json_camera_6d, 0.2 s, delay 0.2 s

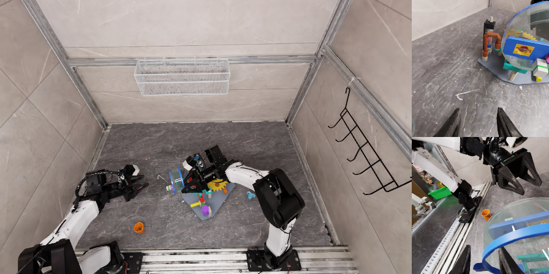R -88 204 779, -89 44 -13, -31 -39 86, 33. L -269 190 832, 72 -15 68, 61 61 -51, 39. Camera 896, -1 -64 -77
{"right": {"position": [-0.088, 0.204, 0.779], "rotation": [-0.329, -0.809, -0.487, -0.314, -0.393, 0.864], "gripper": 0.033}, "left": {"position": [-0.269, 0.190, 0.832], "rotation": [0.334, -0.780, -0.529, 0.607, 0.608, -0.512], "gripper": 0.039}}

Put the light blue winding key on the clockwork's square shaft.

{"right": {"position": [-0.078, 0.195, 0.779], "rotation": [-0.324, -0.807, -0.493, -0.315, -0.399, 0.861], "gripper": 0.034}, "left": {"position": [-0.269, 0.190, 0.832], "rotation": [0.335, -0.780, -0.529, 0.607, 0.608, -0.512], "gripper": 0.040}}
